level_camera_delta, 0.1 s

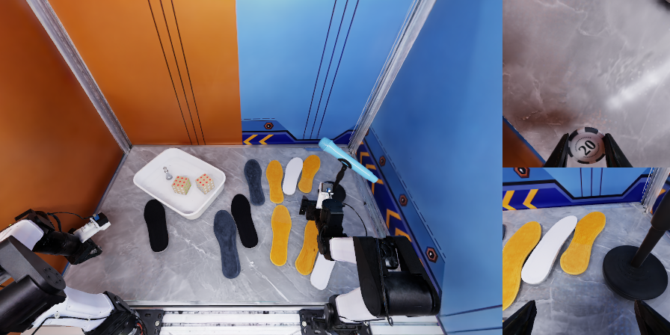R 249 708 442, 8 41 91, 100 1 -9, 92. L -536 731 263, 13 97 22, 82 2 -57, 37. Camera 788, 0 76 65, 100 1 0

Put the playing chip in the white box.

R500500500 L500499501500499500463
